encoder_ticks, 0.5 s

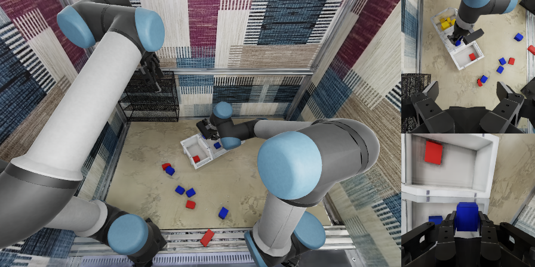R joints -217 -76 119 -154 -84 -108, 499 11 135, 31 20 -93, 75 55 37, 30. L joints -155 -96 75 -75 -105 67, 440 199 520, 0 -28 -96, -100 0 0, 85. Camera -106 57 884, 63 -1 -77, -2 -100 -1
-426,1183,3403,298,1091,816,30,288,955,2903,1191,854,2806,85

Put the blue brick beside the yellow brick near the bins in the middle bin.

-444,1309,3426,119,1093,866,0,288,955,2903,1191,854,2806,85
